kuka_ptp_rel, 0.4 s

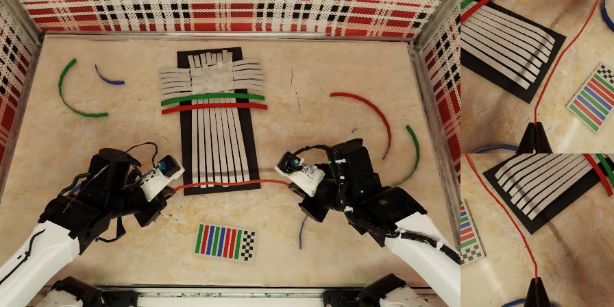R joints 25 63 40 -32 -17 -29, 238 -139 121, 37 50 -79, 84 -54 6, 1. L joints -24 62 35 -26 21 25, 231 135 111, 36 -57 -74, -83 -56 2, 1. Camera -2 8 859, 40 -1 -92, -1 -100 1

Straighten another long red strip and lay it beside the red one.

R: PTP_REL {A1 -7.28, A2 10.17, A3 5.79, A4 -8.55, A5 -7.85, A6 -24.61}
R: GRIP(0.0)
L: PTP_REL {A1 6.22, A2 10.73, A3 7.86, A4 -10.97, A5 6.59, A6 25.00}
L: GRIP(0.0)
